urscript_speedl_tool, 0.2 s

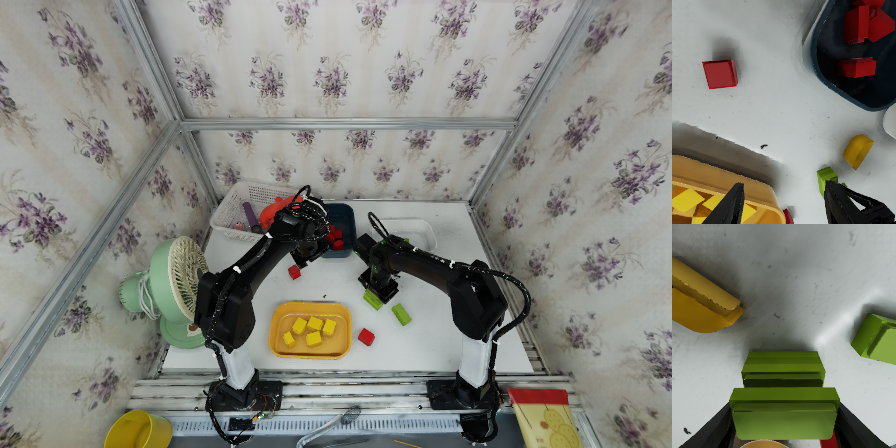R 139 829 402, 0 100 -1, 69 -1 -72, 63. L -62 724 470, 12 97 23, 82 -22 52, 51. Camera 889, 1 77 64, 100 -1 0

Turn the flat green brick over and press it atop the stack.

speedl(in_tool([-0.009, 0.004, 0.018, 0.00, 0.00, 0.00]), a=5) # right
rq_move(194) # right
speedl(in_tool([0.001, 0.002, 0.000, 0.00, 0.00, 0.00]), a=5) # left
rq_move(109) # left
